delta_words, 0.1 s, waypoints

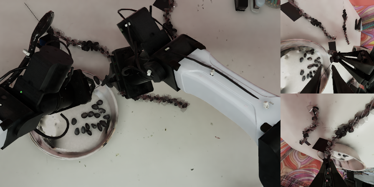R -4 760 315, -47 87 14, 32 32 -89, 10. L -63 743 291, 45 75 49, 82 -57 12, 22. Camera 853, 7 94 35, 100 -7 0

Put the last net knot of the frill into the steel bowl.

R right 1 away 1 tipaway 0 close 10 L right 15 away 12 tipaway 2 cw 2 tipright 2 open 1
